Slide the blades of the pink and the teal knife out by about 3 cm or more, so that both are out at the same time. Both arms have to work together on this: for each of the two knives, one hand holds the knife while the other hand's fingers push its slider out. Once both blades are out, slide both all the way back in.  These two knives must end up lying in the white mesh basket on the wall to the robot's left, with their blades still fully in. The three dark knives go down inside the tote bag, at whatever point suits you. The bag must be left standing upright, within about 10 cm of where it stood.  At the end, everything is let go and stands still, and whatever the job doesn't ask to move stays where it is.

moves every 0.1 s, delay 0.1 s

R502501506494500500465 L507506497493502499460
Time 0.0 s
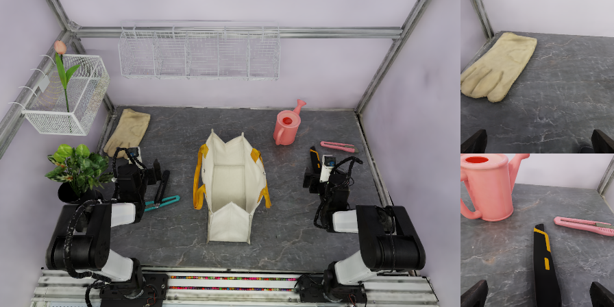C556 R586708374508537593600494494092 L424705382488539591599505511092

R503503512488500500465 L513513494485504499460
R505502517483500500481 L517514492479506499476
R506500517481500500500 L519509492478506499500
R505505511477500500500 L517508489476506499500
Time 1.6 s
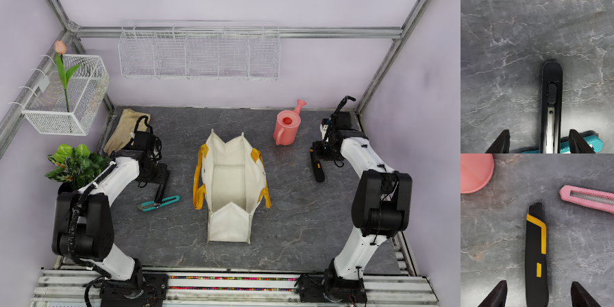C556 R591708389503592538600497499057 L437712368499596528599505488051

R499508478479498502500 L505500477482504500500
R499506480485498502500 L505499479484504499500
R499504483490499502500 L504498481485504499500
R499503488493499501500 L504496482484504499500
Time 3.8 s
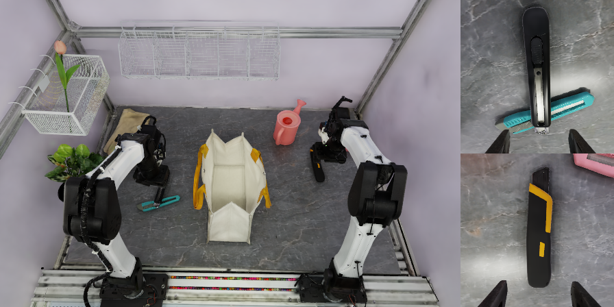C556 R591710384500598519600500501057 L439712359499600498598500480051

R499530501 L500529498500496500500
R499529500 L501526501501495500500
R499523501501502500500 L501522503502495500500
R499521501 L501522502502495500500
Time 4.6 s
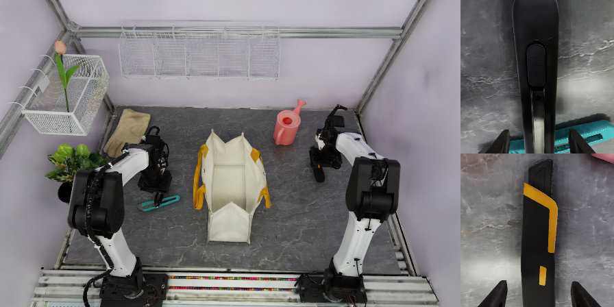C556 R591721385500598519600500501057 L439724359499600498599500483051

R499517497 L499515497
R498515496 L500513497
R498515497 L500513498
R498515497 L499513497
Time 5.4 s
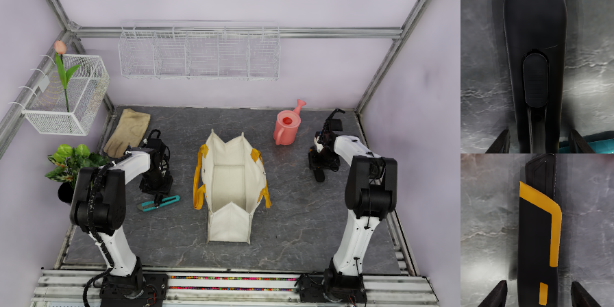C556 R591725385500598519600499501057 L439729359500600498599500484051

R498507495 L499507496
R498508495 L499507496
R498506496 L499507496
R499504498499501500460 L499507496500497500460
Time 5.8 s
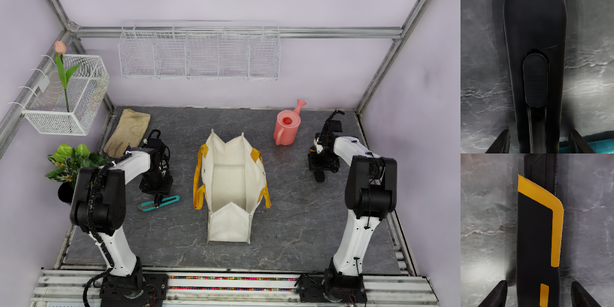C556 R591727385500598519600500500057 L439729359500600498599500484051

R500502500499500500460 L499507496500497500460
R500501500499500500462 L499507495499497500467
R500501500499500500465 L498507495499498501474
R500501500499500500465 L498507495499498501474
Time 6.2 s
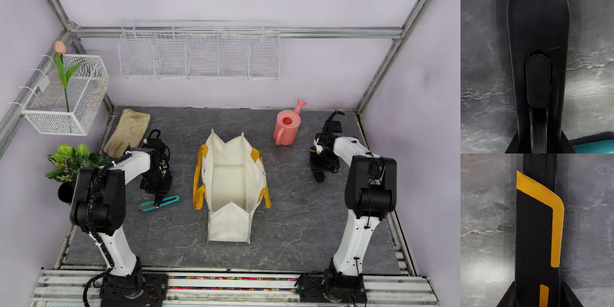C556 R591727384500598518600500499035 L440729359500600498599499484027

R500501500499500500465 L498507495499498501474
L498507495
L498507495
L498507495
L498506495
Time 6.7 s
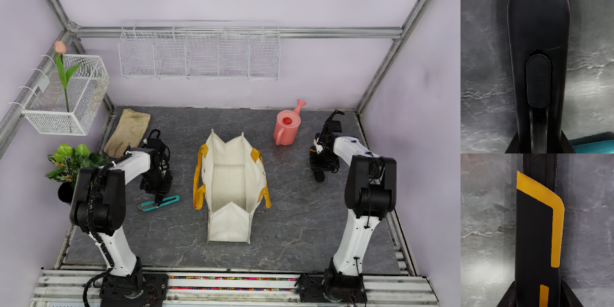C556 R591727385500598518600500499035 L440729359501600498599499485027

L498506495
L498507495
L499506495
L499506495
L498507495
L498506495
L498506495
L498507495
L499506495
R500494499 L499491495
R500487499 L500476495500499500490
R500483499 L500466497
R500469499 L504444497504498497490
R500455501 L509425500509497495490
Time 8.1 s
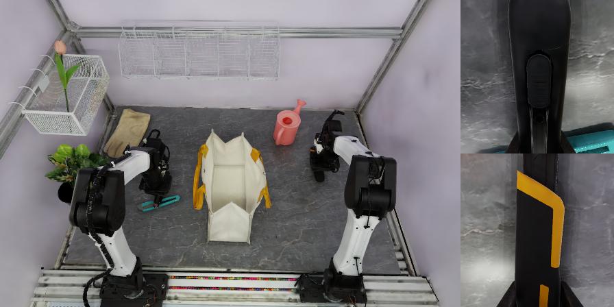C556 R591726384500599516600500499035 L439726357500600496599499485027

R501454503503500500490 L512423497511497493490
R501458503504500499490 L514430493511497492490
R500463500504500499490 L514442488508497492490
R500466500504500499490 L510459488505497494490
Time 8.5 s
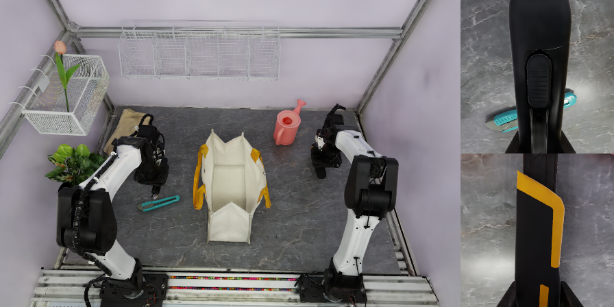C556 R591721384500599514600501499035 L442706358506600507599495487027

R501466503506500500490 L511458489506498493490
R501468505507500500490 L513453490509498493490
R501470505507500499490 L515445490511498492490
R501470506508500499490 L513451492511499493490
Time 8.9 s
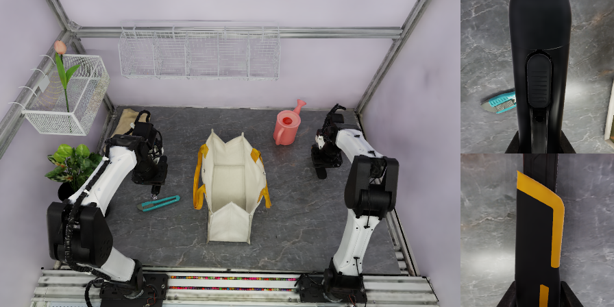C556 R590720383499599511600501499035 L445697355511599510599490488027

R501470507508500499490 L513452491510499493490
R501472507508500499490 L514454489509500493490
R500479506506500500490 L516449488510501492490
R500491503 L513455490510501493490
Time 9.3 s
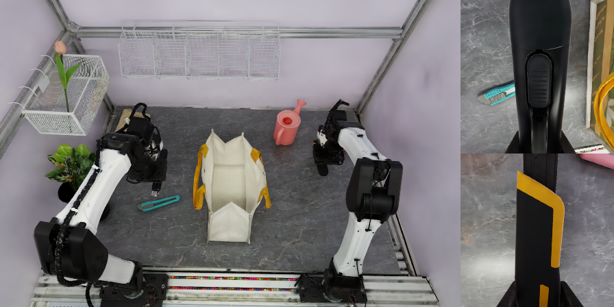C556 R591714385500599517600500499035 L449685352516597517598486487027

L514453490510502493490
R500505498 L516453489510503494490
R500505498 L520448489511504494490
R500505498 L515455491510503494490
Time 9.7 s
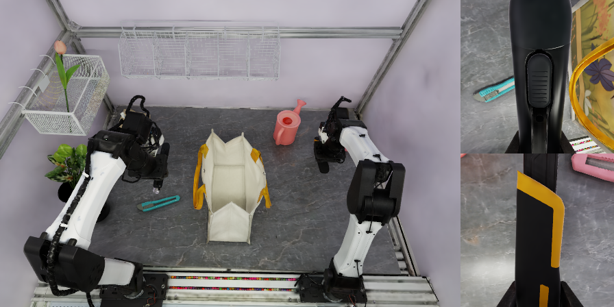C556 R591711385500598519600500499035 L454674350522595524597482483027

R500505498 L517456492509503494490
R500505498 L520457493509503495490
R500505498 L524454495509504495490
R500505498 L527456498509504496490
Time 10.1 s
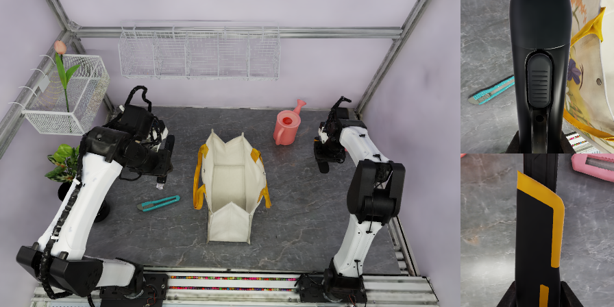C556 R591711385500598519600500499035 L460662348527592530595479476027

R500505498 L527462502507503496490
R500505498 L530469504506502497490
R500504498 L531471505506502497490
R500504498 L532474505506501497490
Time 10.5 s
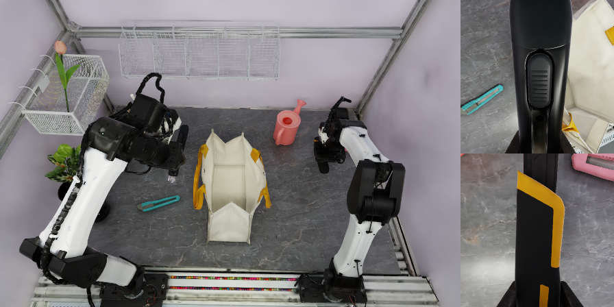C556 R591711385500598519600500499035 L471651348533589532592477468027

R500503499 L533475506506500496490
R500503499 L535480506505499496490
R500502500 L536483507504498496490
L536488506503497497490
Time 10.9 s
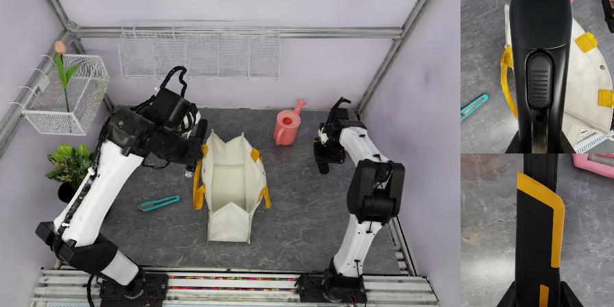C556 R591712385500598519600500499035 L484647349537587533590476463027

L536491506503497498490
L534499505501497499490
L532505505500497500490
L526514505498497502490
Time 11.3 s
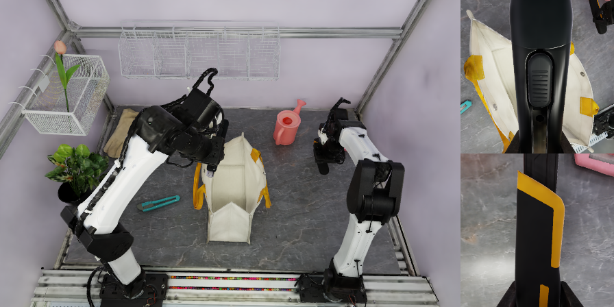C556 R591712385500598518600500499035 L498649349537588530589476462027

L522520505497497504490
L515524505496497506490
L510527505496497506490
L505530505495497507490
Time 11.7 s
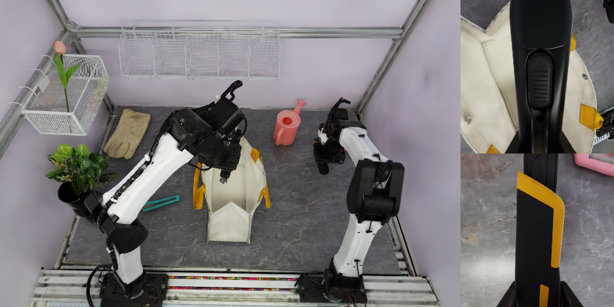C556 R591712385500598518600500499035 L505659349530592523591480464027

L502533504495497508490
L502535505494498508490
L501537505494499508490
L501537505495499508490
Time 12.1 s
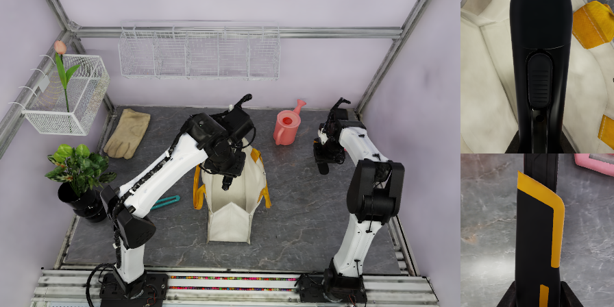C556 R591712385500598518600500499035 L505671349519597515593486467027

L500537504495499507490
L500537504496499507490
L500537504496499506490
L500537505497499506490
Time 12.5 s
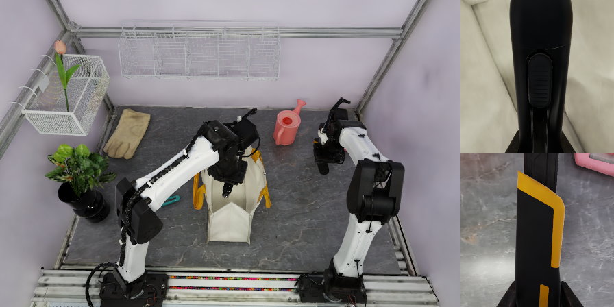C556 R591712385500598518600500499035 L505685348510599506594493468027

L500538505497499505490
L500538505498499504490
L499538504499499504490
L500538504500499503490
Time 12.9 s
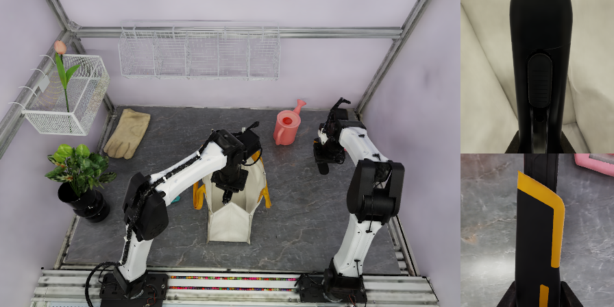C556 R591712385500598518600500499035 L504699347502600499595497468027

L500537505501499502490
L500525506
L500522506502499500490
L501518506
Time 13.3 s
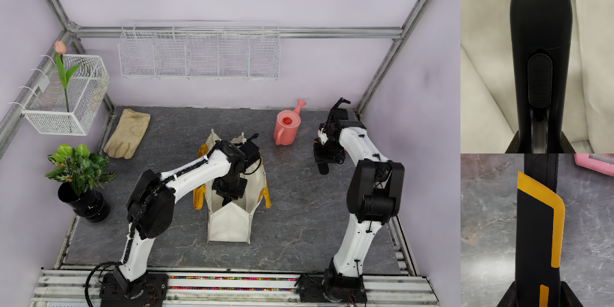C556 R591712385500598518600500499035 L504711346499600496595500468027

L500519505
L499517504502499501490
L499514504
L499511504
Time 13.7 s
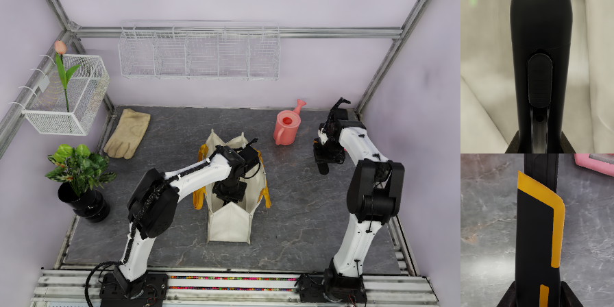C556 R591712385500598518600500499035 L504717346499600496595499468027

L498510503
L498509503
L497509504
L497509504
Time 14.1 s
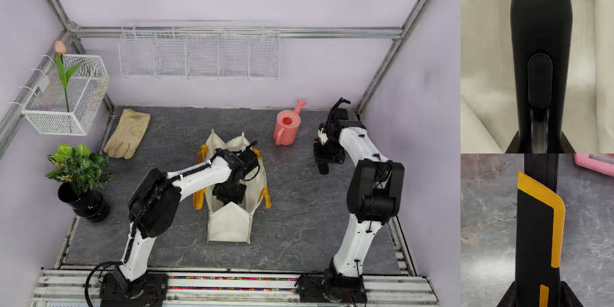C556 R591712385500598518600500499035 L503720346500600497595499468027

L497508503
L498505503
L498502503
L498500503501499501524
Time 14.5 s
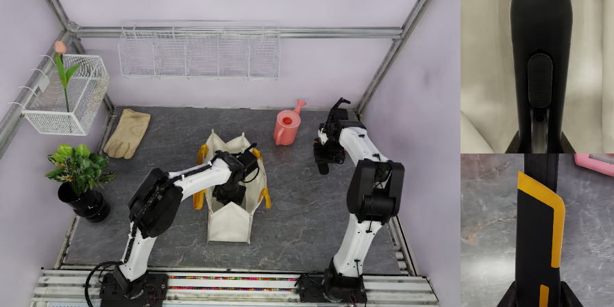C556 R591712385500598518600500499035 L503722346500600497595499468027

L497500503501499501524
L497500503501499501521
L498500502
L498500502
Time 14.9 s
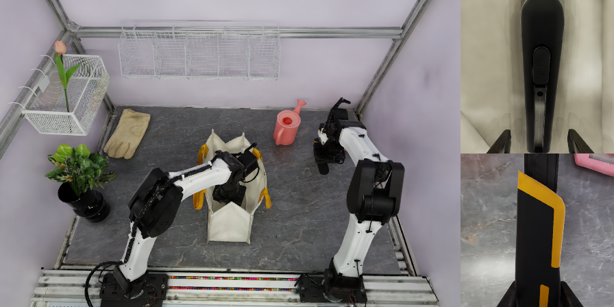C556 R591712385500598518600500499035 L503723346500600498595499468049

hold
hold
hold
hold
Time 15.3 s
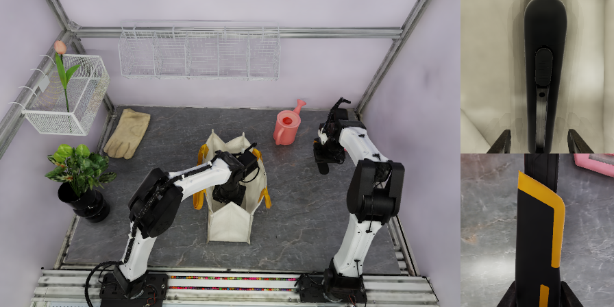C556 R591712385500598518600500499035 L503723346499600498595500468049

hold
R495481498500500501490 L501480502500500500506
R489462497500501503490 L503460504501500500506
R479446493501502506490 L505438505502500498500
R470440485501504509490 L504426504504500496500
R462442476501504511490 L499422498505500495500
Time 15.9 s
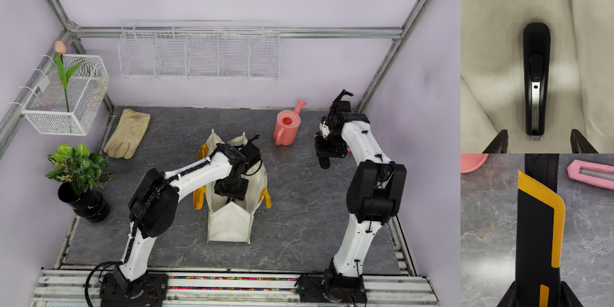C556 R589703386498598520600502497035 L506712349502600501595499469055

R460443471500505512490 L495418494506500494500
R462445472501506513490 L495412493509500491500
R464446473501507513490 L495408494512501488500
R464446473502508513490 L494410493514501486500
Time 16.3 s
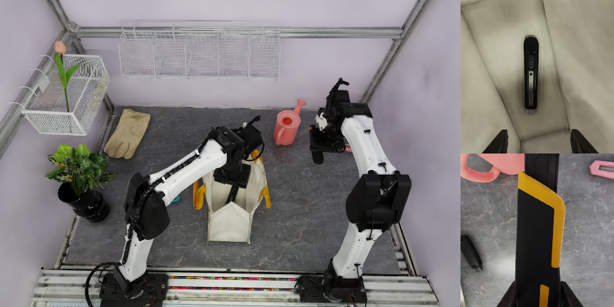C556 R577687381490597522599512494035 L507691351509599507595494469055

R463445472502508513490 L494412492515501484500
R463447472503508512490 L490414492517501483500
R465449473503508511490 L487414492518502482500
R467457475503507510490 L477426494516503485500
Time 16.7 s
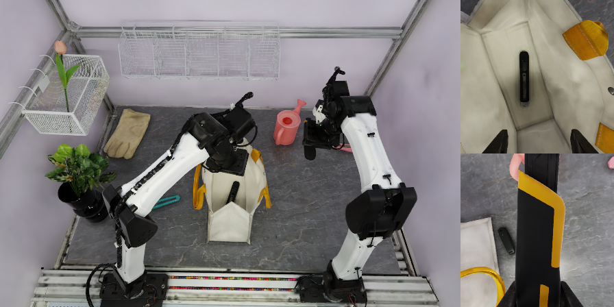C556 R566672376482595527597522489035 L506667351523595521593484468055

R469462478502507509490 L470437497514505487500
R468468479502506508490 L463460498509507492500
R467470480502506507490 L461476497506509496500
R465473480502505507490 L462491494503511499500
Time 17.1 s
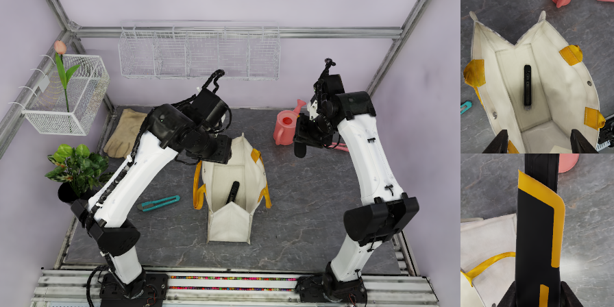C556 R555661371476592530594529485035 L496651353533589532592478467055

R465474481502505506490 L464498493502512500500
R466477481502505505490 L466501492501513500500
R466480482502505505490 L467501491502513499500
R467485482501505504490 L468502490502512498500
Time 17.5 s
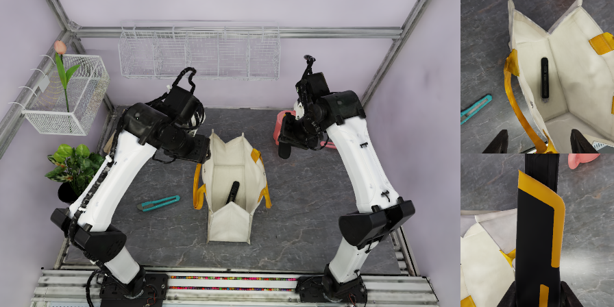C556 R542655366471591531592535484035 L482654354531591528591480464055

R468487483501505504490 L469503489503512498500
R468489484501505503490 L471502491504512497500
R467491484501505503490 L472503492505511497500
R467495484500505502490 L473504493506511497500
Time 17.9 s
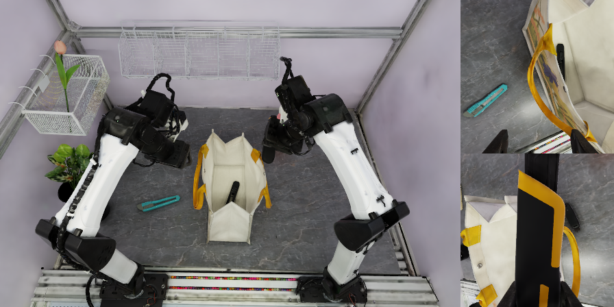C556 R530652360468589531591539483035 L468660352530593522590480462055

R466499485499505501490 L474505494507511497500
R467503486498505501490 L476507495508512498500
R467507486498505500490 L477510497508512499500
R469511485497505499490 L481514500508514500500
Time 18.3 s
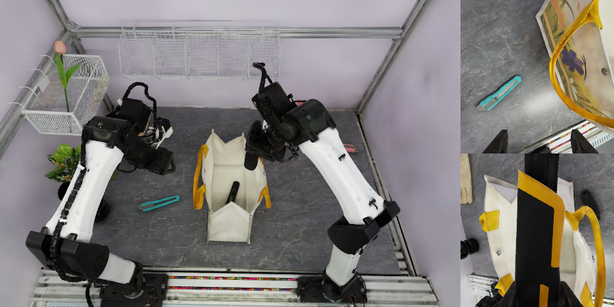C556 R517651354466589530590541482035 L456666350529594519589481459055

R469513485497505498490 L483518502509515501500
R472520489496505496490 L487521505509517503500
R477528491495505494490 L489523506509519504500
R485536496494505491490 L492523508510520504500
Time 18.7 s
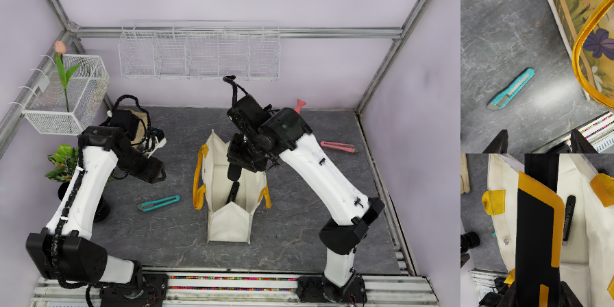C556 R506655348467591525590538479035 L448677349527595515586483452055

R490541500494504489490 L491526508509520505500
R496546503494504487490 L492528508508521506500
R499550504494503486490 L494530509508522507500
R501550503495502486490 L495532508507522507500
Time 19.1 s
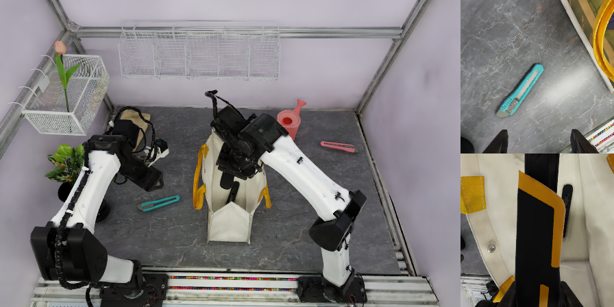C556 R503666346476596518593528474035 L445688349524596512578488438055

R501548504496502486490 L496536507505522507500
R501547504497501487490 L496536506505523507500
R501548504498501488490 L497536505504523507500
R502549503499501489490 L499536503504524507500
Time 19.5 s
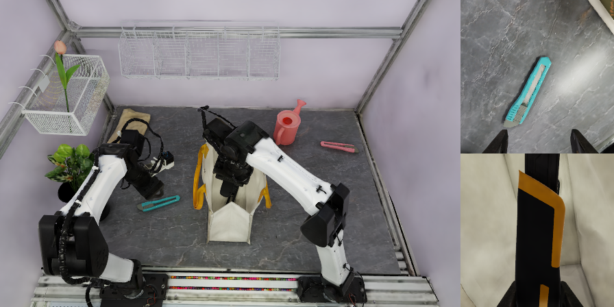C556 R503680346488599510595514472035 L442701348519598507566493425055

R502549504500501489490 L500536501504525507500
R501548504501501491490 L502523503504519504500
R501549504502501492490 L503509505505513502500
R502549503503501493490 L504498508506508500500
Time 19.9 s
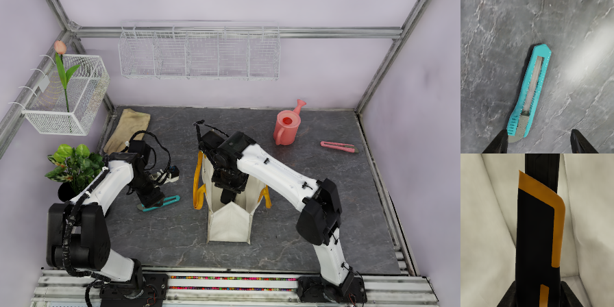C556 R503694346496600507596505471035 L440712346513599502552495415055

R501547504504501493490 L505496506505506499500
R501534504504500495490 L506496503503505498500
R501531504504500496490 L506496502503505498500
R504528503504500496490 L505497501502504498500
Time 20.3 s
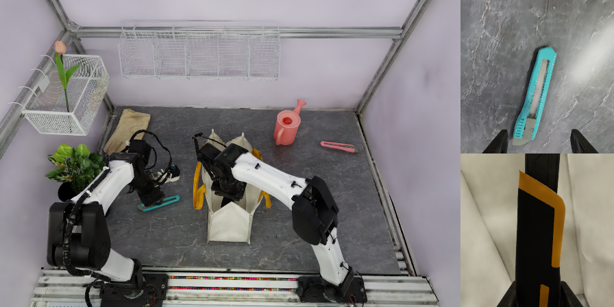C556 R503706346501600507596501471035 L440712348512599505549498413055

R505529501504501496490 L504497501502502498500
R505525501504501496490 L504497500
R505522500504500496490 L503497500
R506519500504500496490 L502497500
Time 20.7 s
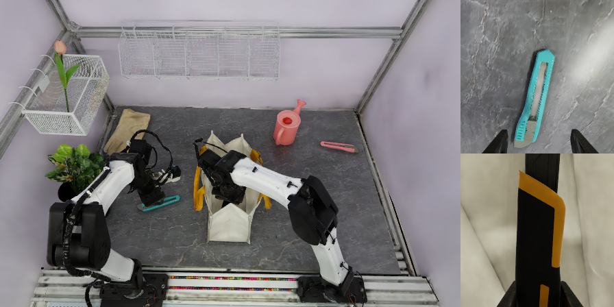C556 R503712346501600509596501471035 L441712348513599505547499412055

R507518500503500496490 L501498500
R507517499503500496490
R507515500503500496490
R507516499503500496490
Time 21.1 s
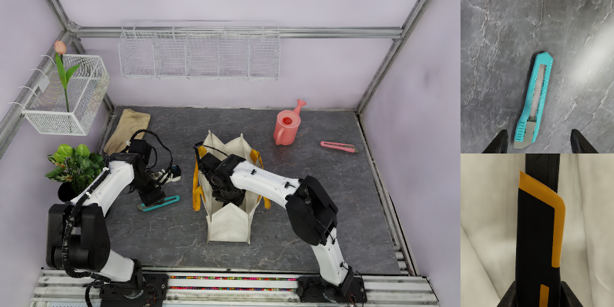C556 R503716346502599510596501471035 L442712348514599506547499411055

R507515498503500496490
R507512498502501496490
R507509499502501496490
R507507499502500496523
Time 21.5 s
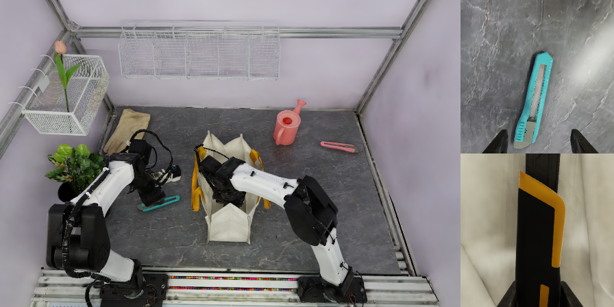C556 R503718346502599511596502471035 L442712348514599506547499411055

R507507499502500496523
R507507498501500496521
R508507498501500496500
R507506497501500496500
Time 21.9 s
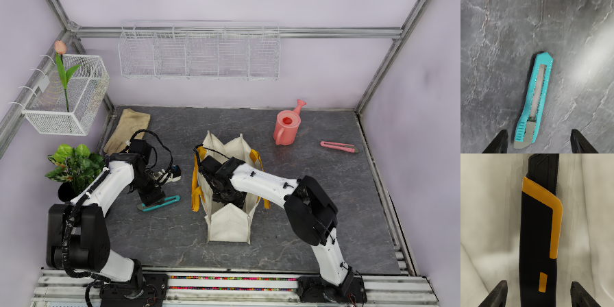C556 R504719346502599512596502471057 L442712348514599506547499411055

R505504498500500497500
R502501499
hold
hold
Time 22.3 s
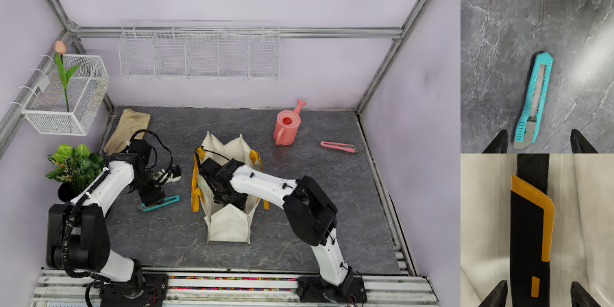C556 R505720346505599513596499471057 L442712348514599506547499411055

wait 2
R501492499 L499505500
R501484499 L499511501
R500469500497500501500 L499520501
R498456501497500502500 L499526503500499500500
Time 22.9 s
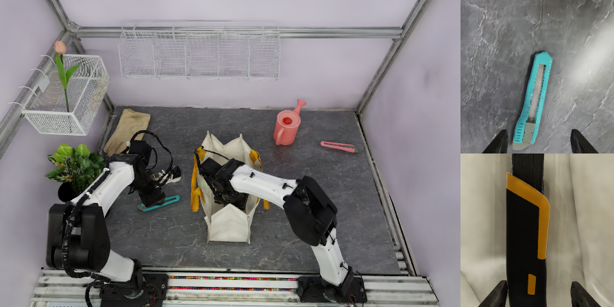C556 R505719346506599512596498471057 L442713347514599506547499411055

R499457501497500502500 L499526505
R502456498496500502500 L498527506
R505455494494500502500 L498528506
R504458494495499503500 L498525505
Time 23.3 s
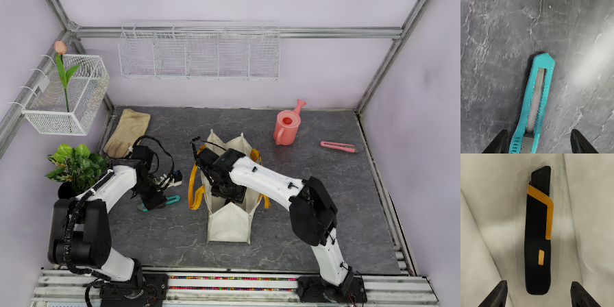C556 R503707347504599512596499471057 L442720347514599506547499412055

R504455496496499505500 L498524504
R506455496497499506500 L498522505
R505456497498499507500 L498520504
R503451497500499510500 L498518503
